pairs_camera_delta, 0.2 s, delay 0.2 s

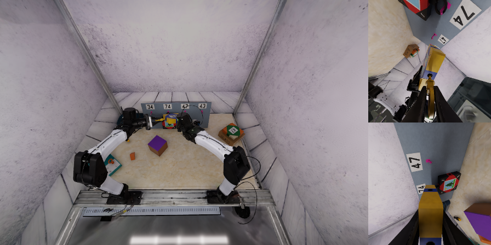R -26 -19 838, -24 -36 90, -7 93 35, 30. L -169 -16 809, 86 -17 48, -14 -99 -8, 12. Camera 893, 0 -66 -75

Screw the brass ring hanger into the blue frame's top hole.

R: rotation rx=+0.0 ry=+0.2 rz=+0.1 grip=-30 | L: position x=+3 y=-3 z=-5 rotation rx=+0.5 ry=+1.3 rz=-0.2 grip=-12
